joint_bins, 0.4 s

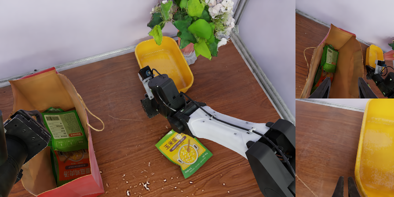R joints 21 118 75 2 6 4, 511 -118 65, 71 17 -68, 24 -97 1, 10. L joints -27 87 103 -58 -16 -43, 380 166 354, 76 -8 -65, 22 -90 37, 46. Camera 154 -3 774, 44 -14 -89, -31 -95 -1

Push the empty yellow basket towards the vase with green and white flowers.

128 128 128 128 128 128 25 128 128 128 128 128 129 127
